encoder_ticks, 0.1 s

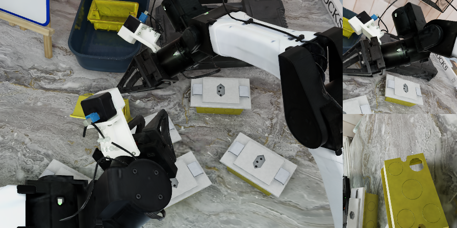R joints 32 132 104 -36 -56 3, 363 83 100, -23 83 -51, 55 -32 -77, 38. L joints -79 71 41 3 -63 -54, 206 29 230, 95 -23 -20, -11 -87 47, 35. Camera -110 3 746, 54 -1 -84, -1 -100 1
2418,3545,3226,1634,1416,2081,38,1148,2860,2514,2081,1326,1439,35

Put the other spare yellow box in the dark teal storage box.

2406,3610,3301,1541,1384,1910,70,1148,2860,2514,2081,1326,1439,36
